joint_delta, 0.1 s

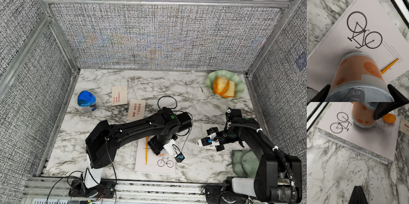R joints 0 78 44 -58 -48 -114, 199 -184 110, 0 74 -68, 92 26 29, 0. L joints -60 112 95 -77 -1 76, 176 1 112, -2 9 -100, -69 72 8, 74. Camera -132 24 933, 56 2 -83, 4 -100 0

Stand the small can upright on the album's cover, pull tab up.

L498494471539499491495
